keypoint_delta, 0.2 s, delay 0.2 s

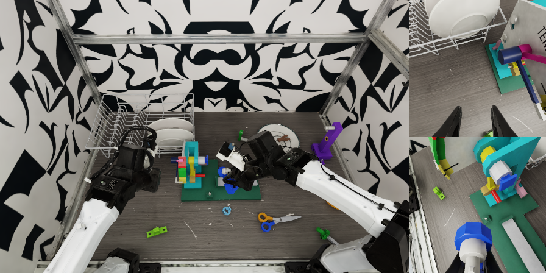R 83 677 372, -65 74 17, 42 17 89, 18. L -163 676 386, 16 77 62, 97 0 -25, 33. Camera 887, 1 78 63, 100 -1 0

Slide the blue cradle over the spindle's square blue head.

R494461547443403501415383480 L500500500496500501504500499
